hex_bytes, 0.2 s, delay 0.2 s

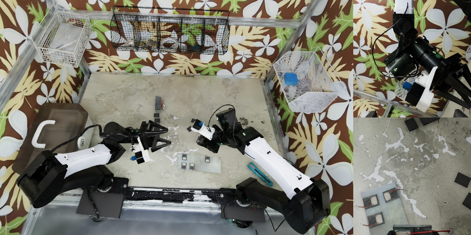R 120 768 355, -57 78 27, 41 -1 91, 28. L -28 645 314, 98 -18 -9, 15 95 -28, 64. Camera 926, 1 85 52, 100 -2 0

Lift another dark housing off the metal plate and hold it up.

96D6677C79FBA55846D597FB8027FC800800800494
